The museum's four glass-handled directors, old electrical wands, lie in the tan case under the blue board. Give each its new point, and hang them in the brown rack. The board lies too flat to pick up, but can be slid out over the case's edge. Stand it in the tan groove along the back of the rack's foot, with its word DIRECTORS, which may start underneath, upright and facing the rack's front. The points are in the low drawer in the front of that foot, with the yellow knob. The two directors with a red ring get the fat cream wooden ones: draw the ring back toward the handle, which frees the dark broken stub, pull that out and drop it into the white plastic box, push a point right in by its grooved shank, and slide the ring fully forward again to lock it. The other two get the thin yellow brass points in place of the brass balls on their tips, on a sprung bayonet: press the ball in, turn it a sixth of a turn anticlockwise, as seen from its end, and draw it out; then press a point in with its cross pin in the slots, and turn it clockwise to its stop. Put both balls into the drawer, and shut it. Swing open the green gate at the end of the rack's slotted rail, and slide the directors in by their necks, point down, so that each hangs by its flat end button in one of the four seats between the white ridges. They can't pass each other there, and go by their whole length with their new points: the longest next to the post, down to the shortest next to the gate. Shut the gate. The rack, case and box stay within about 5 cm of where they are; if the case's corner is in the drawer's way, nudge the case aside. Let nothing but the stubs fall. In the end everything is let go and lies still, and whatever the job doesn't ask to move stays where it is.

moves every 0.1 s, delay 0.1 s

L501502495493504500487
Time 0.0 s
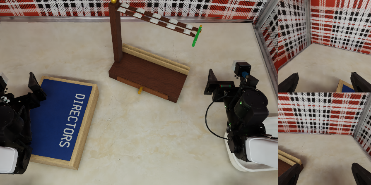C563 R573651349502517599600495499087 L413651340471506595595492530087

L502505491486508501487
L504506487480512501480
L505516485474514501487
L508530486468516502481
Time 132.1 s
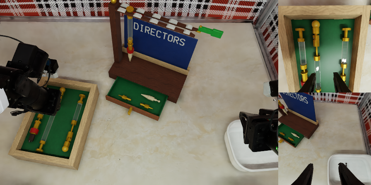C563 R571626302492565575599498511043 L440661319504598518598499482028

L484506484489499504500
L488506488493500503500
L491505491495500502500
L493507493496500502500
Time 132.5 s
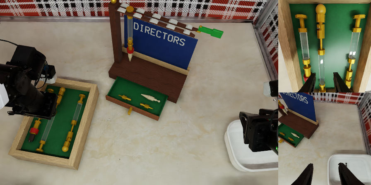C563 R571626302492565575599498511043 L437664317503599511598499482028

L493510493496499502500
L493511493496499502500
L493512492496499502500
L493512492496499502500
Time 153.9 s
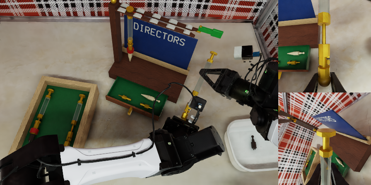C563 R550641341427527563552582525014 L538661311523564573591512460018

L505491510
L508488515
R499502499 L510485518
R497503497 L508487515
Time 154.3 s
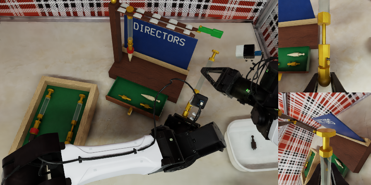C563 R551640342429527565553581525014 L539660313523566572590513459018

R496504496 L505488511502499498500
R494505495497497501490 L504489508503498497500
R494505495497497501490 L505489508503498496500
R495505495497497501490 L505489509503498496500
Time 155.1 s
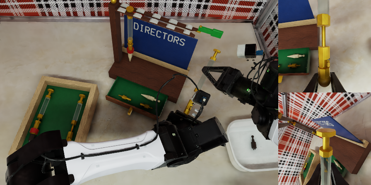C563 R552640343430527567555580525014 L540661315525567569589511457018

R494502494497497502490 L505487505491513474500
R494502494497497503490 L505486505490513473500
R494502494497497503490 L505486505490513473500
R494502494497497503490 L504486505491513473500
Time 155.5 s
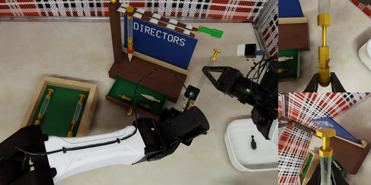C563 R552641343431527567555580525014 L540661314545568558584490447018

R494501493497497503490 L504485505491513473500
R494501493497496503490 L503485504491513473500
R494501493497496503490 L503485504491513473500
R493500493497496503490 L502484504491513473500
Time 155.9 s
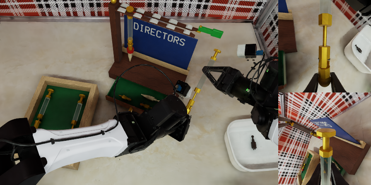C563 R553641343431528567556579525014 L541661314569560540569462438018

R493500492497496504490 L502483504490512473500
R493500492497496504490 L501483503490512473500
R493500492497496504490 L502483504490511473500
R493500493497496503490 L502484505491511472500
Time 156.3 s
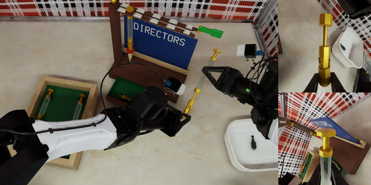C563 R552641343431528567556579524014 L541661313585548522550441436018

R493500493497496503490 L502484505491511472500
R493500492497496503490 L501484505495506480500
R493500492497496504490 L501484505499501487500
R492500492497496504490 L497488501502496496500
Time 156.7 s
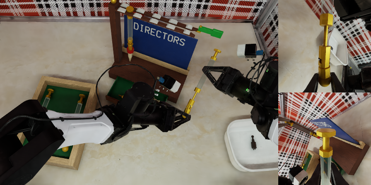C563 R553641343432528567557579525014 L542661313593535510533429438018

R492500492497496504490 L494492496505493500500
R492500492497495504490 L493495493506492501500
R493499492497496504490 L491497491506492503500
R496498494498497503490 L491498491504495500500
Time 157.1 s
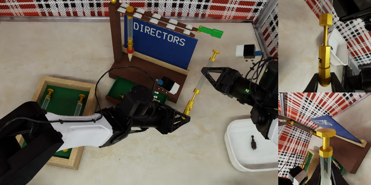C563 R552642342430528565555580524014 L541661312593535512535430438018

R497498497 L490501491501498496500
R499498498 L490504489501497498500
R500497499 L489506488501496502500
R503498501 L490507488501495505500
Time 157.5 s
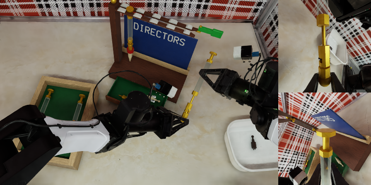C563 R550642340427528562552582524014 L540661310594532515534431436018

R504496502 L489508489500496504500
R505496504502503499490 L489510489499497503500
R506497505502504499490 L488512487498499502500
R506498506502504498490 L488515486497499502500
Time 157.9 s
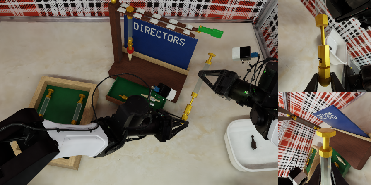C563 R549642339425527560550583525014 L540660309593531517534432435018

R506498506502504498490 L488516485496500503500
R506498506503504498490 L489516486496500504500
R506498506503504498490 L490516487495500505500
R506498506503503497490 L490517487495500505500
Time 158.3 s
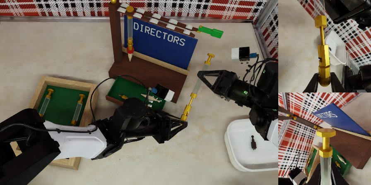C563 R548642339425528560550584523014 L539660308594529518533432435018

R506497506503503497490 L490517486495500505500
R505497505503502498490 L491516486495501505500
R502497502503500498490 L492512488496501504500
R500497501503499499490 L494508490497501503500
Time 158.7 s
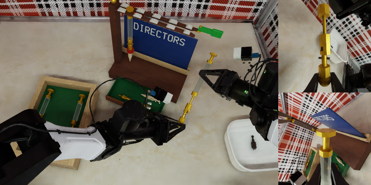C563 R550642341428528563552583522014 L537664307593533518537432437018

R498498500 L499499492
R497498500 L502492495
R497499500 L502491497501501498500
R498500499 L502494497
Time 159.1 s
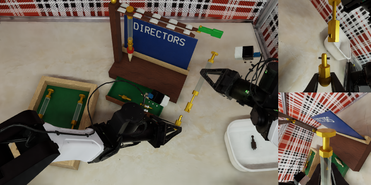C563 R551641341428527564552582524014 L535665306592535518538431438018

L502498497
L502500497
L502500498
hold
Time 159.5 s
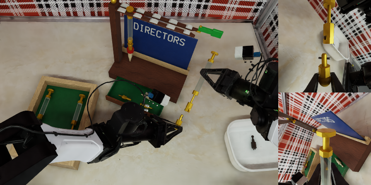C563 R551641341428527564552582524014 L536664306592534518538431438018

hold
hold
L492505501502501503500
L484509501504502506500
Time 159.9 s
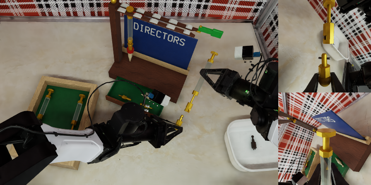C563 R550641341428527563552582525014 L536664305592534518538431438018

L475509513507503511500
L469506524509504516500
L473503526508504514500
L474502528509505516500
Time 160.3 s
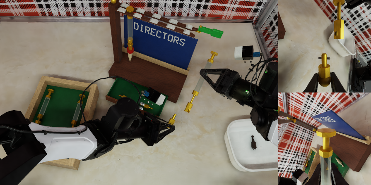C563 R550641341427527563552582525014 L529666309589542519544439434018

L475503526509507517500
L478504521507507516500
L474504524508507517500
L471504525509508518500
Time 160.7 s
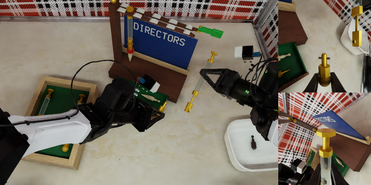C563 R550641341427527563552582525014 L521666319581555521551453428018

L475503520507508516500
L473503523508508517500
L471505524508509519500
L476506519506507515500
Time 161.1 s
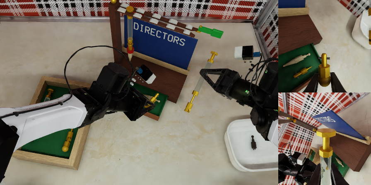C563 R550641341427527563552582525014 L514664327573564522552468421018

L474510523506507517500
L471517523505508520500
L469519527506510523500
L467519529506512524500
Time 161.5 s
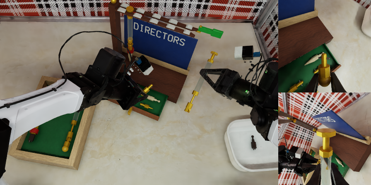C563 R550641341427527563552582525014 L508663336565572524550483415018

L468522524505514525500
L470524520504515525500
L472525514503517524500
L474525512502518524500
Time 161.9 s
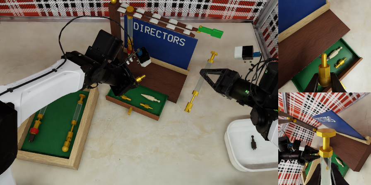C563 R550641341427527563552582525014 L502664345553582524541501409018

L476525510501519523500
L477525509500519522500
L478527506499519521500
L478529505498518520500
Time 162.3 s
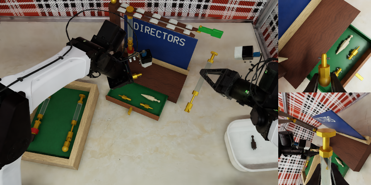C563 R550641341427527563552582525014 L499667350541589521523512403018

L479532503497516519500
L480534503497514517500
L482537500496510513500
L485536498496506509500
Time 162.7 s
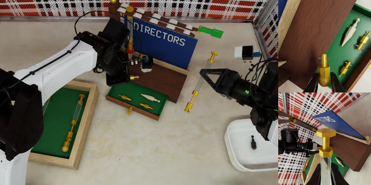C563 R550641341427527563552582525014 L496673352531593517506516402018

L487533498496503506500
L489532498496501504500
L490530497495500503500
L490529497495500503500
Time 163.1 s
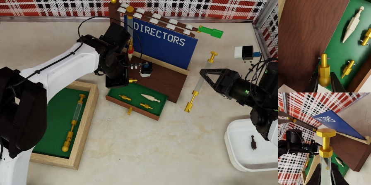C563 R550641341427527563552582525014 L495677352529594517503517402018

L490529497494500503500
L491529497494500503500
L491529497494499503500
L490528496494499503500
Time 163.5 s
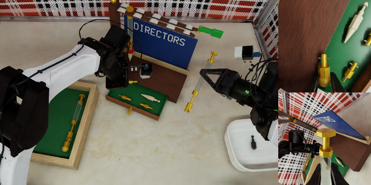C563 R550641341427527563552582525014 L495679353529594518503518402018

L490528495494499503500
L490526495494499503500
L490524495494499503500
L490523495494499503500
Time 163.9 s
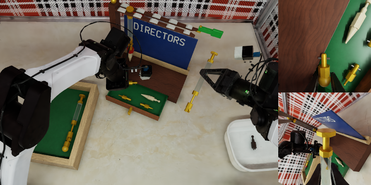C563 R550641341427527563552582525014 L495680353529594518503518402018

L490522495494499503500
L490522495494499503514
L490522495494499503512
L491521495494499503507
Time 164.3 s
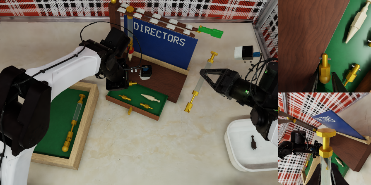C563 R550641341427527563552582525014 L495681352529594517503517401026

L493515497496500502500
L497506497
L499502497
L499502497
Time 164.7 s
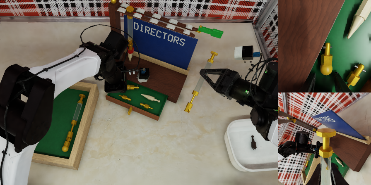C563 R550641341427527563552582525014 L493685352528595514504514401030

L499502497
L499502497
L499502497
L499502497
L499502497
L499501498
L499501498
L500501498
L496489496
L492477494
L487463482499504500500
L483449470499508499500
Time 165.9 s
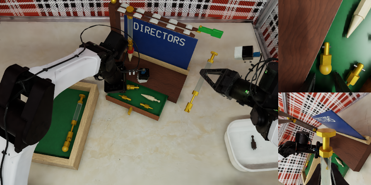C563 R550641341427527563552582525014 L491685350526596511502511401030

L487445470499513499495
L497446477500517497495
L506466488499521498500
L510481495498521499500
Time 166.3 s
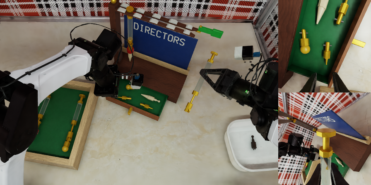C563 R550641341427527563552582525014 L486676341524597503488506401025

L512487500498518499500
L511496500497515500500
L510498499497512500500
L510495501498510499500
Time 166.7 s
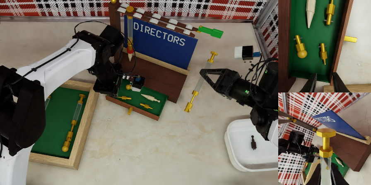C563 R550641341427527563552582525014 L487678342521598495473501404025

L512493502499510498500
L513492502499509498500
L513493502499509499500
L512491500499507498500
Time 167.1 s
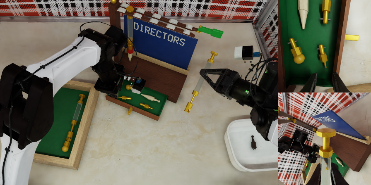C563 R550641341427527563552582525014 L488680342519598491466498406025

L511489498500505498500
L510487498500503497500
L510486500501502497500
L511486501502502496500
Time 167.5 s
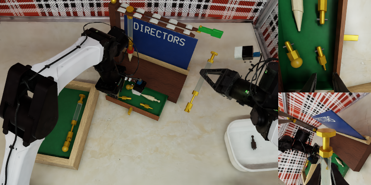C563 R550641341427527563552582525014 L488681342517598489462496407025

L511487501502501496500
L510489500501501497500
L507491501
L504493501
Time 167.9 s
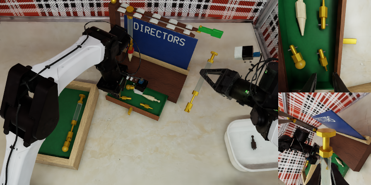C563 R550641341427527563552582525014 L491678342520597490461498408025

L500498500
hold
hold
hold
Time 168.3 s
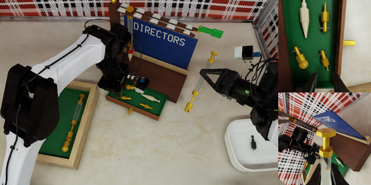C563 R550641341427527563552582525014 L491678342520597489461498408025

L498500500498495499500
L498499500496490497500
L498499500494485496500
L498499500493482495500
L496498501493481495500
L496497503493480494500
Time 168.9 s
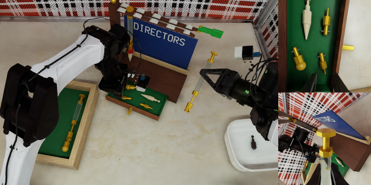C563 R550641341427527563552582525014 L492678341524596486471493405025

L498494504496485495500
L500492505499490496500
L501491505502494497500
L501491505502496498500
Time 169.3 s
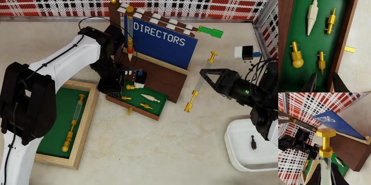C563 R550641341427527563552582525014 L491679341529594483484487402025

L500492504503497498500
L500491504503498498500
L500491504503499498500
L500492505503499498500
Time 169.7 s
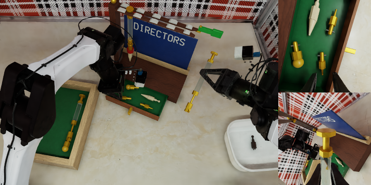C563 R550641341427527563552582525014 L491679341529594484485488402025

L499496503
L499499502
hold
hold
